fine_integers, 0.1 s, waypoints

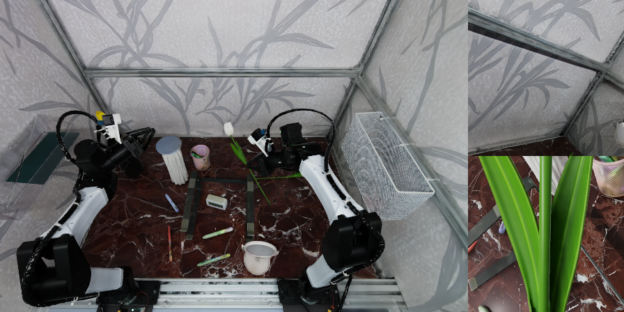R 352 -109 263, 24 78 -58, 78 -51 -36, 1. L 409 228 374, 73 -67 11, -63 -60 50, 45. Camera -119 -54 885, 64 0 -77, 0 -100 0
35235,-10923,26278,-21176,-9027,-7707,138,40886,22791,37362,16468,-1819,14854,4486

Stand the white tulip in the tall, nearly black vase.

35996,-3436,31890,-17245,-10535,-7638,0,38618,16839,39065,13930,-3607,12256,4502
